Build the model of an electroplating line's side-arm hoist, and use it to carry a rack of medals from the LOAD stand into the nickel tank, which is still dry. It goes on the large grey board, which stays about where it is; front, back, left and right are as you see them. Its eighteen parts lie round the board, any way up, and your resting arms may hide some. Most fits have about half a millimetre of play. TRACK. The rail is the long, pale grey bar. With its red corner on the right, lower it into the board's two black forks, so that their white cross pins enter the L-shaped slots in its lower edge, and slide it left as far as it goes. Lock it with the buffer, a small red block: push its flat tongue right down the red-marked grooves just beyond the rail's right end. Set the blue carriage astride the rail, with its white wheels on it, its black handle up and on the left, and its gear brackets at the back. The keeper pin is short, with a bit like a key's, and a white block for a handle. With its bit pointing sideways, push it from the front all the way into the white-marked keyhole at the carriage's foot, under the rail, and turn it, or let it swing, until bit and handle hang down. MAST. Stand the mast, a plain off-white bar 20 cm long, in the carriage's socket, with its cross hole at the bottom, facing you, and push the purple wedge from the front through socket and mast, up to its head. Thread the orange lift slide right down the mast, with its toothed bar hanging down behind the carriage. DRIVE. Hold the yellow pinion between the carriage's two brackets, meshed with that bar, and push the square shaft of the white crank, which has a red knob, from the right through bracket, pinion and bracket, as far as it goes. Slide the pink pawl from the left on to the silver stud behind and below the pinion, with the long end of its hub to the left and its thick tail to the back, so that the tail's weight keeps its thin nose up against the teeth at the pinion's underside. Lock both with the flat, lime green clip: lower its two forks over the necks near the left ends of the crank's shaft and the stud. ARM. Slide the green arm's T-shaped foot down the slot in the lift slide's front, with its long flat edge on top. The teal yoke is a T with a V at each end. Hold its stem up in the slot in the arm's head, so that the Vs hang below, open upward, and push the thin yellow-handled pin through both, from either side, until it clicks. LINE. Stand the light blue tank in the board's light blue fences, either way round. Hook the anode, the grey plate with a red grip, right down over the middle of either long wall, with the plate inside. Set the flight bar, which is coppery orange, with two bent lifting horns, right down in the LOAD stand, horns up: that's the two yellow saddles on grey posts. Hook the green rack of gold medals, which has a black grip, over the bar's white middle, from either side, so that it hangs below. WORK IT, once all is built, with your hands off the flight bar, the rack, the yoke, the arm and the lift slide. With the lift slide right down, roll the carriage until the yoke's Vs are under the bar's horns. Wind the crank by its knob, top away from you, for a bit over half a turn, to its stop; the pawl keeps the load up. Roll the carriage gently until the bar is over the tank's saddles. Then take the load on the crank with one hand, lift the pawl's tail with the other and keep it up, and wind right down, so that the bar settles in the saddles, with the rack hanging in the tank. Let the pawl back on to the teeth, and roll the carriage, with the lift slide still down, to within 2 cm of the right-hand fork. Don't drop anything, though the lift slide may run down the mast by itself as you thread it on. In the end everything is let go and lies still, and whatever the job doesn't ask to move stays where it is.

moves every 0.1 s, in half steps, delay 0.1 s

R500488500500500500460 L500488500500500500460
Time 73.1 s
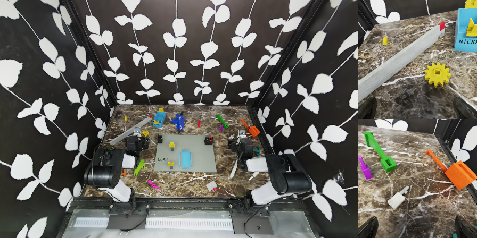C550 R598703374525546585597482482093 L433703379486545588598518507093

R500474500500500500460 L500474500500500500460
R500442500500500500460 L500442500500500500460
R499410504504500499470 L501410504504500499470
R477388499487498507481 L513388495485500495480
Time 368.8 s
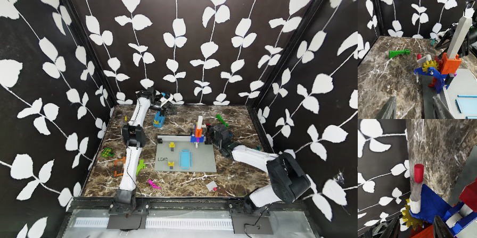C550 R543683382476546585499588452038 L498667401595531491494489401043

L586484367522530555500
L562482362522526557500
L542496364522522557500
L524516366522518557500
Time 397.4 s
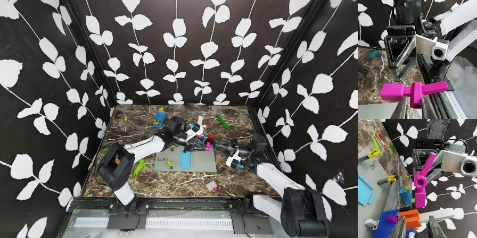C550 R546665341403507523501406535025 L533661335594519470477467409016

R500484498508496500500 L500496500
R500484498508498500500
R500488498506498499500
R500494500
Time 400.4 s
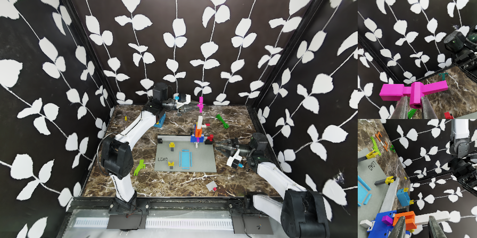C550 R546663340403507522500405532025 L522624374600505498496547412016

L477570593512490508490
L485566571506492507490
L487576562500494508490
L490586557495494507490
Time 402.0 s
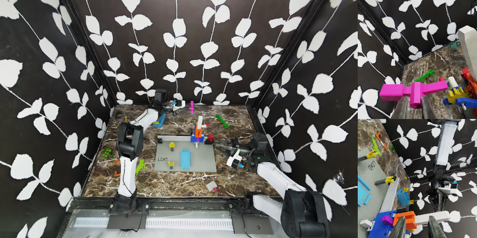C550 R546663340403507522500405532025 L516658400599514506499548412016

L493638514472494510490
L494650510468496511490
L493650506468496511490
L494624501473496510490
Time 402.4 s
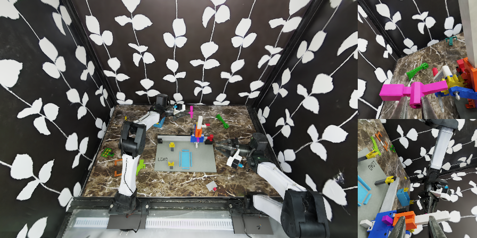C550 R546663340403507522500405532025 L517671401598518505498539408016

L493612497475496509490
L493600495477496509490
L493596495479496507490
L494598493477496507490
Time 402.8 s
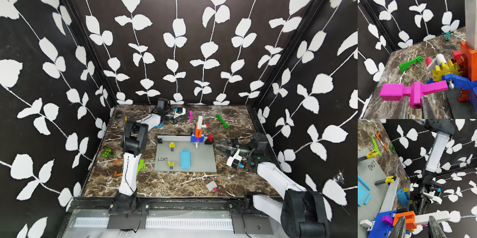C550 R546663340403507522500405532025 L516680401598521504497533406016

L494594493479496507490
L494588493479496507490
L494576493481496506490
L494572493481496506490
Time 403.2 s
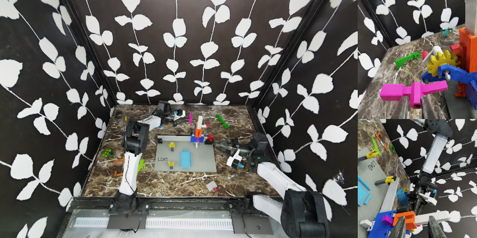C550 R546663340403507522500405532025 L516685400598522504497530405016

L494574493481496506490
L496578491479496507490
L496582491477498507490
L496580491477498507490
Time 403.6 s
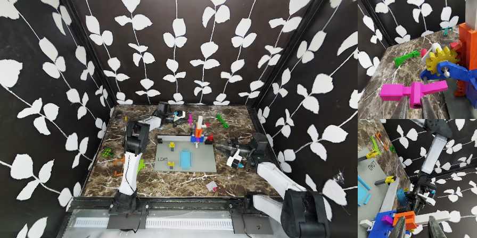C550 R546663340403507522500405532025 L516687400597522504497529404016

L496574491479498507490
L496564491481498506490
L496558491483498506490
L496558491483498506490
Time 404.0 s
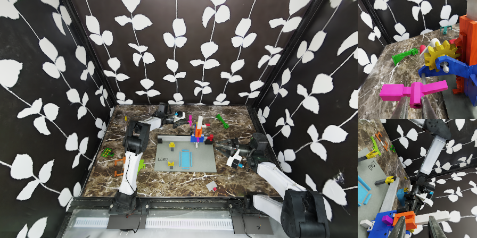C550 R546663340403507522500405532025 L516689400597523504497527404016

L496558491483498506490
L496558491483498506490
L496554491483498506490
L496540493487498505490
L497518497492498502490
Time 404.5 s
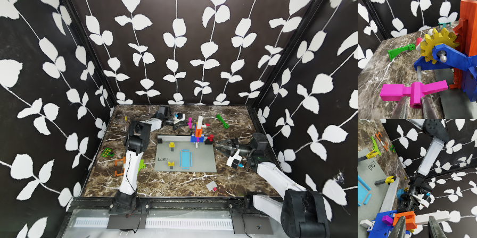C550 R546663340403507522500405532025 L516695399597525503497522402016

hold
L500494500
L500492502
L500492502
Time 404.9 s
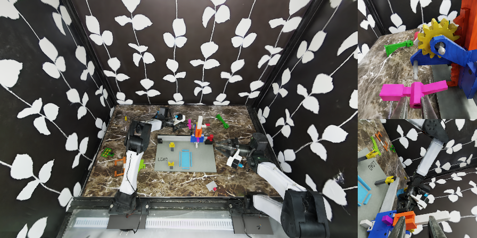C550 R546663340403507522500405532025 L515697398596526503498518402016

L500492502
L500492502
L500494500
L500494500
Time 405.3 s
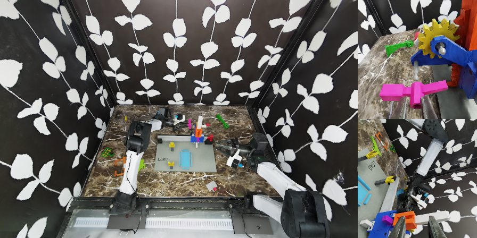C550 R546663340403507522500405532025 L516697398597526503498519402016

L500494500
L500494500
L500494500
L504494501
L509494502
L507494503
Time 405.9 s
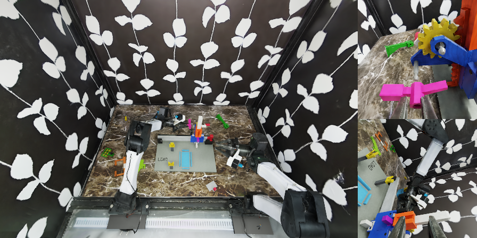C550 R546663340403507522500405532025 L516697398597526503498519402016

L505494503
L503494505
L503494503
L503494503
L503494503
L503496503
L503496503
L503494505
L501494504
L501496504
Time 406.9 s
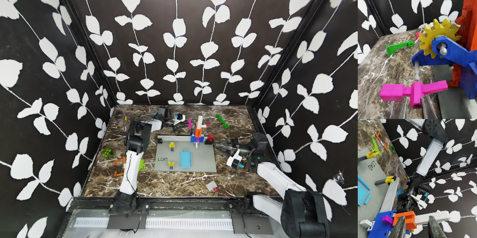C550 R546663340403507522500405532025 L516697399597526504499519402016

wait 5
L504502499
L506502499
L508502498
L510502498
L512502497
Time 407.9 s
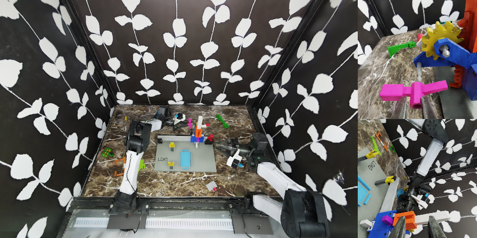C550 R546663340403507522500405532025 L516696399597526504499520402016

L512502497
L512504497
L512504497
L512504497
